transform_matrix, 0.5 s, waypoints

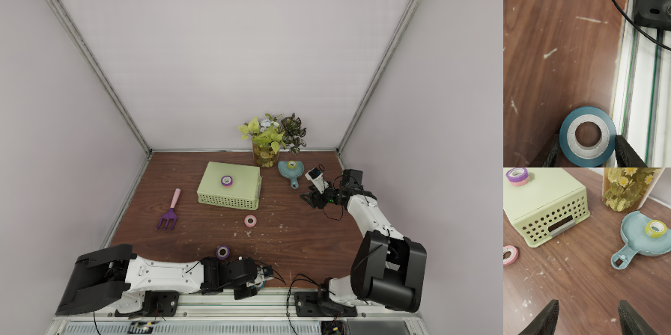R 371 -288 139, 55 57 -61, 70 -72 -4, 57. L 66 -65 21, 9 -53 -84, -98 -18 1, 53. Camera -53 -65 796, 65 1 -76, 0 -100 -1
right matrix: 0.463 0.698 0.547 0.371 0.406 -0.715 0.569 -0.288 0.788 -0.041 -0.614 0.139; gripper: 0.057
left matrix: 0.152 -0.984 0.090 0.066 -0.831 -0.176 -0.528 -0.065 0.536 0.005 -0.844 0.021; gripper: 0.053

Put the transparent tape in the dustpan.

right matrix: 0.426 0.730 0.534 0.310 0.467 -0.683 0.562 -0.238 0.775 0.010 -0.632 0.139; gripper: 0.056
left matrix: 0.156 -0.984 0.086 0.066 -0.845 -0.179 -0.505 -0.060 0.512 0.006 -0.859 0.041; gripper: 0.011
